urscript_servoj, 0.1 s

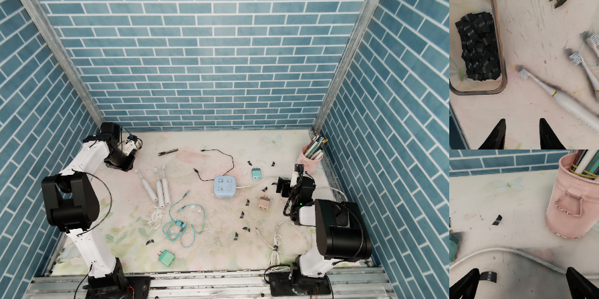R joints -7 90 21 41 -1 1, 377 -348 62, 88 -10 -47, -12 -99 -1, 92. L joints 7 112 93 -52 -1 27, 440 355 107, 31 5 -95, -33 -93 -15, 36. Camera -133 -47 881, 65 -2 -76, -3 -100 0
servoj([-0.1241, 1.5643, 0.3734, 0.7188, -0.0109, 0.0123]) # right
rq_move(0) # right
servoj([0.1184, 1.9587, 1.6174, -0.9142, -0.0118, 0.4720]) # left
rq_move(155) # left

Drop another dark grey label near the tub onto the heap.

servoj([0.0358, 1.7469, 1.3749, -1.0356, -0.0350, 0.8028]) # left
